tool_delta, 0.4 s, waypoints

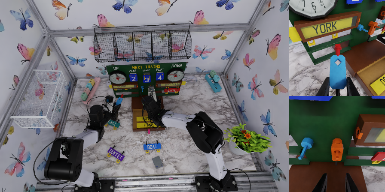R 26 823 562, -2 40 92, 100 -3 4, 31. L -178 807 493, 41 34 85, 90 0 -43, 25. Camera 945, -2 82 57, 100 2 0

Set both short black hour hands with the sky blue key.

R513503487500502503501 L500500500500500500489
